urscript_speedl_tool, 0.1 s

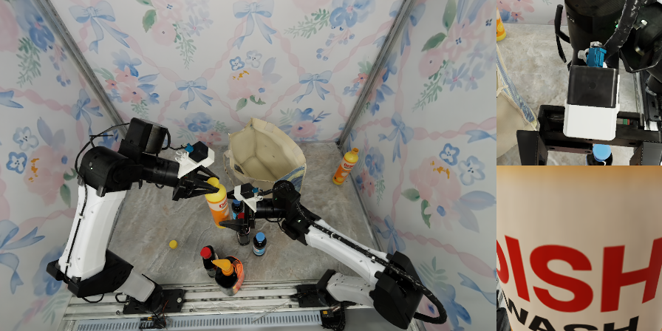R -73 594 289, -100 6 2, 2 3 100, 87. L -92 460 293, 86 51 5, 7 -2 -100, 31. Camera 918, -1 80 61, 100 1 0

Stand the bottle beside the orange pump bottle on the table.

speedl(in_tool([0.002, -0.004, 0.032, 0.00, 0.00, 0.00]), a=5) # right
rq_move(11) # right
speedl(in_tool([0.000, 0.000, 0.000, 0.00, 0.00, 0.00]), a=5) # left
rq_move(255) # left
